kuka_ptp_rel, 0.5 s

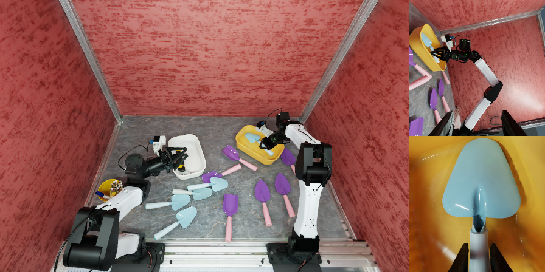R joints -3 133 107 -49 -20 -37, 508 -273 35, 27 31 -91, 62 -78 -8, 20. L joints -5 74 27 57 57 -88, 303 130 254, 44 -89 8, -19 -1 98, 51. Camera -125 62 887, 63 -1 -78, 0 -100 2

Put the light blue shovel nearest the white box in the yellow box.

R: PTP_REL {A1 0.01, A2 -0.05, A3 -0.05, A4 -0.04, A5 0.00, A6 0.15}
R: GRIP(0.0)
L: GRIP(51.6)
